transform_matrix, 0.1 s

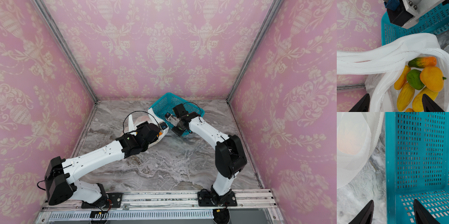R 373 -114 121, 38 15 -91, 77 -60 23, 57. L 312 54 222, 83 -7 -55, -51 -48 -71, 69. Camera -110 -45 880, 63 -1 -77, -1 -100 0
right matrix: 0.516 0.765 0.384 0.373 0.785 -0.603 0.146 -0.114 0.343 0.226 -0.912 0.121; gripper: 0.057
left matrix: 0.220 -0.512 0.830 0.312 -0.873 -0.483 -0.066 0.054 0.435 -0.710 -0.553 0.222; gripper: 0.069

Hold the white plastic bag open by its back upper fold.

right matrix: 0.516 0.764 0.386 0.375 0.784 -0.604 0.147 -0.113 0.346 0.227 -0.911 0.119; gripper: 0.056
left matrix: 0.218 -0.510 0.832 0.315 -0.872 -0.484 -0.068 0.055 0.437 -0.711 -0.551 0.222; gripper: 0.068
